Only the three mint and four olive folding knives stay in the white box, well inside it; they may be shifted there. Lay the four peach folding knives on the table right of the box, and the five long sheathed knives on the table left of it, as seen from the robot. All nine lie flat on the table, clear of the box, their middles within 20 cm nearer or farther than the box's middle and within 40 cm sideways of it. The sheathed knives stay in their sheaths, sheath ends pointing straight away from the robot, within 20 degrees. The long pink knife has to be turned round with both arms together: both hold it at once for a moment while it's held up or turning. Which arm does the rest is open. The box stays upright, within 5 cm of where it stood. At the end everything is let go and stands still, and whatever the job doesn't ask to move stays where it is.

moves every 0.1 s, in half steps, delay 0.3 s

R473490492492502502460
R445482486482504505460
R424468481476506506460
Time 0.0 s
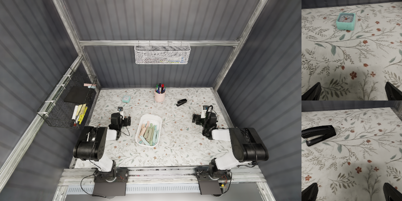C550 R595696378507548588600503491091 L446709379505550586600501494091

R425458483474512507475
R436472473470518507485
R444488464463522506500
R444496459462522505500
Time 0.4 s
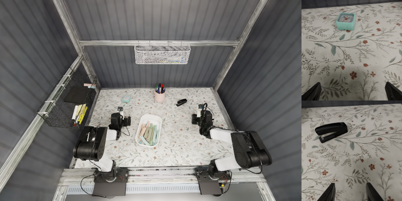C550 R585693378503553585600504494036 L446709379505550586600501494091

R444492459462522505500
R443492460463522504500
R443502460464520501500
R442510459468520499500
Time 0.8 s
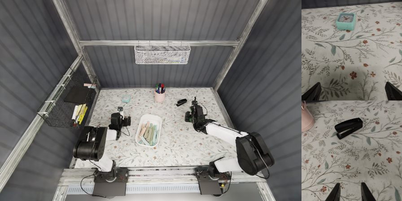C550 R571687376502564576599508491028 L446709379505550586600501494091

R442510459471518497500
R439508462474518498500
R439506467478518498500
R438506469480518497500
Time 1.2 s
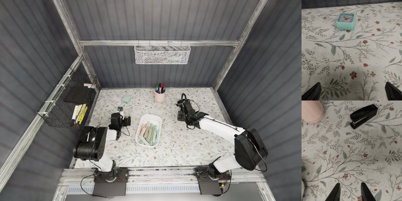C550 R557685372502575566599509486028 L446709379505550586600501494091

R437508468480518497500
R436508469480516497500
R437506470482516496500
R437506470482516496500
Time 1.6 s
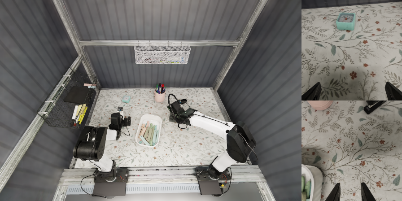C550 R543685368502582557598509483028 L446709379505550586600501494091

R436506469482514496500
R436508469480514497500
R434510465480512497500
R433512463478512498500
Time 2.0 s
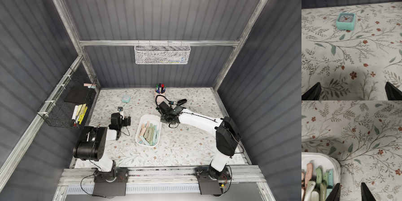C550 R529686365503586550597509479028 L446709379505550586600501494091

R432514462478512496500
R432514462478510496500
R434514461478510496500
R443516460477510494500
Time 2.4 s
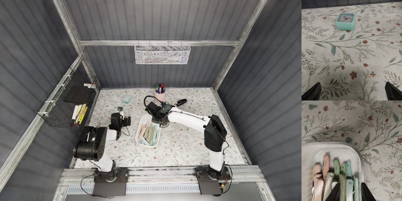C550 R515686363502590544596510475028 L446709379505550586600501494091

R466516466480510492500
R477522469482508492500
R487524471484508491500
R482524475486506491500
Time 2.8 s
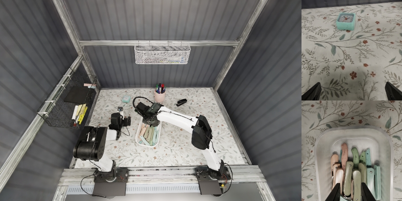C550 R501686360500593537596511472028 L446709379505550586600501494091

R482524475488504490500
R488524477488504490500
R493520479491504491500
R498520483491504491500
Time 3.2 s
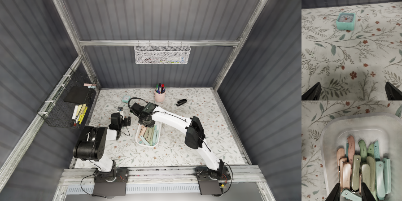C550 R495688358501595532595510470028 L446709379505550586600501494091

R500518482491504491500
R496520484493504490500
R498520483493502490500
R502520483493502490500
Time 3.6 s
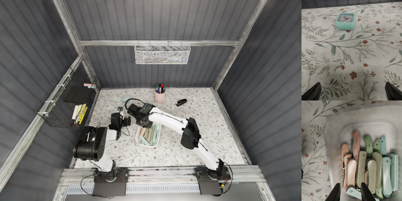C550 R492689357500595530595509469028 L446709379505550586600501494091

R509518484493502490500
R511514487495502491500
R510514490495502491500
R510514490496502493500
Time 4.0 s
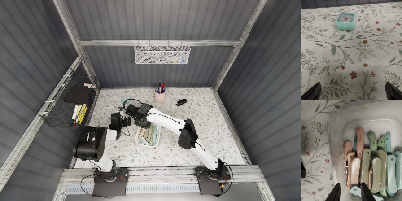C550 R489690356500596528595509469028 L446709379505550586600501494091

R510514490496502493500
R510514493496502493500
R508514494498502492500
R507512496499500494500
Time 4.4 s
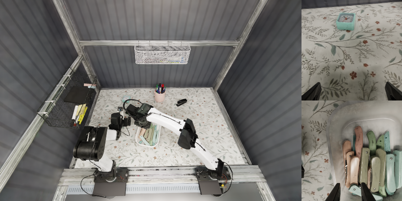C550 R490690356501596528594508468028 L446709379505550586600501494091

hold
R501492502
R502492504
R502492504
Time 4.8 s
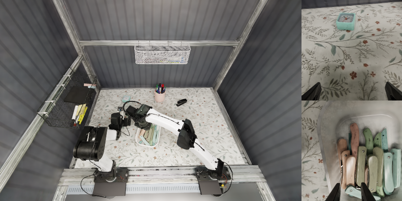C550 R491692354504597526594504468028 L446709379505550586600501494091

R502492504
R502492504
R502492504
R502492504
R501494502
R499494503
R498492501
R496490502
R496490502
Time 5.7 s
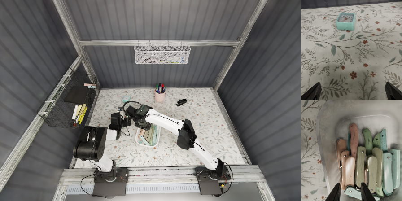C550 R491693354505596526595503468028 L446709379505550586600501494091

R496490502
R496490502
R496490502
R499514512497500506500
R503536519495500507500
R504542516492500506500
R501548515491500505500
R496548514493500504500
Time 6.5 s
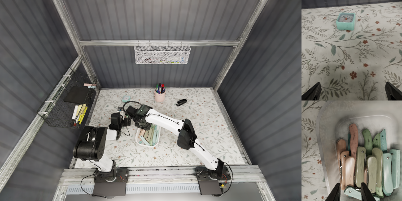C550 R491693355505596526595504468028 L446709379505550586600501494091

R496542505495498503500
R498548501493498499500
R501550502493498499500
R501548502493498499500
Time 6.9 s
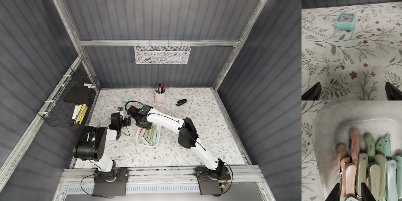C550 R491697357503596526594506467028 L446709379505550586600501494091

R503552501492500498500
R504544500490500498500
R504544503490500498500
R505550502490500498500
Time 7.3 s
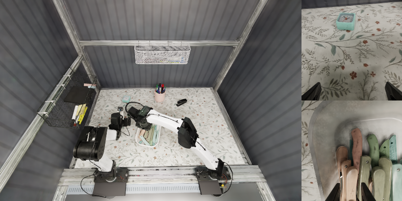C550 R491700358502596527594507468028 L446709379505550586600501494091

R505556502491500496500
R505558497490500494500
R505550497490498494500
R507552496490498494500
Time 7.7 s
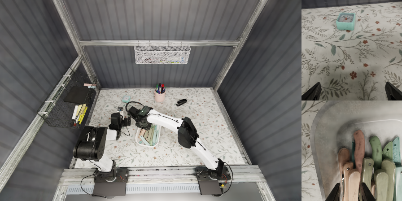C550 R490701359500596527594509468028 L446709379505550586600501494091

R507552496490498494500
R507552496490500494500
R508552494489500492500
R510550493489500492500
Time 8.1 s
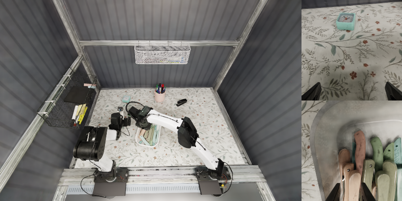C550 R490701359500596528594509468028 L446709379505550586600501494091

R508538494490500494500
R506518494
hold
R500496500
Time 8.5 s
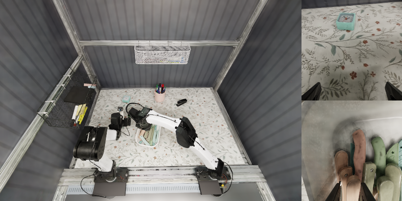C550 R490706359502597524594506468028 L446709379505550586600501494091

R500496500
R500496500
R500496500
R500496500
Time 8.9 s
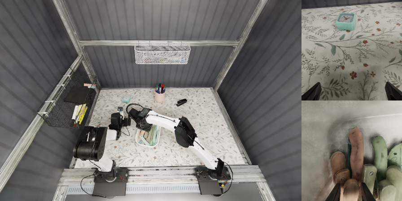C550 R491708359502597523594505468028 L446709379505550586600501494091

R500496500
R500496500
R500496500
R500496500
R500496500
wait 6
R500496500501500502472
R500496500501500502472
R500496500503500501479
R498496501503500501479
R498496501503500501479
R504492516
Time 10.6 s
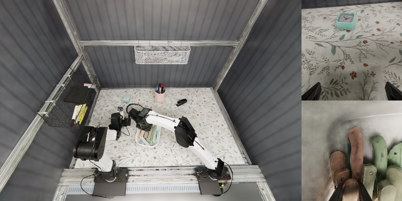C550 R491708359502597523594505468021 L446709379505550586600501494091

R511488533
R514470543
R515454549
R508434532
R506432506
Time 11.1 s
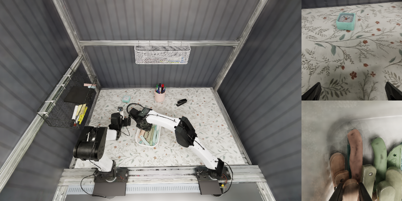C550 R491707360502597523594506468021 L446709379505550586600501494091

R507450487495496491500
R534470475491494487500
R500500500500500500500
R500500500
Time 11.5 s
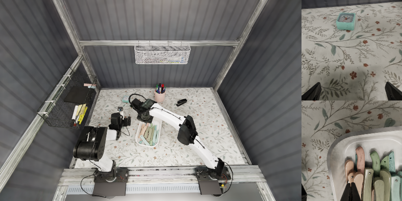C550 R492692368497596527593513466000 L446709379505550586600501494091

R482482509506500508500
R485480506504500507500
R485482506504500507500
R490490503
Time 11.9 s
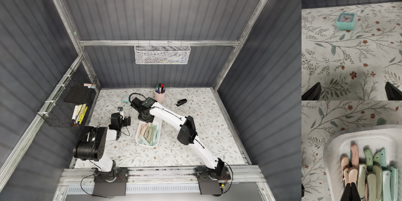C550 R494691366500597525594509467000 L446709379505550586600501494091

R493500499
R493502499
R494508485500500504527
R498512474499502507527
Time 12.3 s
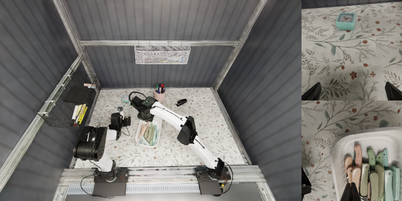C550 R493688367497596527594512467000 L446709379505550586600501494091

R499512469498502510518
R487490475502502517500
R477476483507502521500
R479478486506504520500
R484486486504504516500
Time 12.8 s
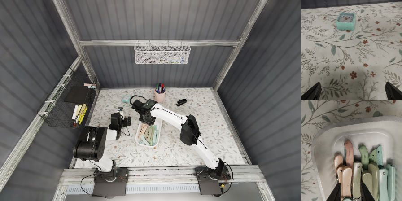C550 R496694363500597523594508466026 L446709379505550586600501494091

R485490485502504512500
R489494483502502512500
R490490485501502511500
R490484490503502510500
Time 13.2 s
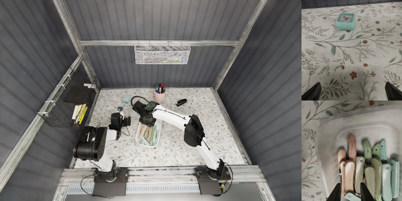C550 R496693360495597524593513466026 L446709379505550586600501494091

R487480498503502510500
R490482498504502507500
R491484496504502507500
R494484497503502505500
